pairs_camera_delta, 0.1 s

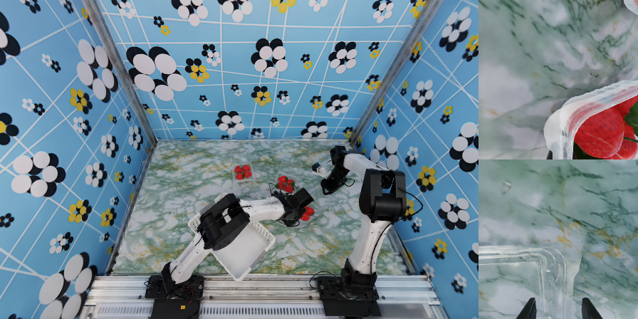R 418 147 979, 1 63 77, 82 -45 36, 35. L 245 243 909, 40 33 85, 71 -70 -6, 6. Camera 885, -1 -63 -77

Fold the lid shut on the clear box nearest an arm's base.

R: position x=+1 y=+7 z=+11 grip=-1 | L: position x=-1 y=+0 z=-1 grip=-5
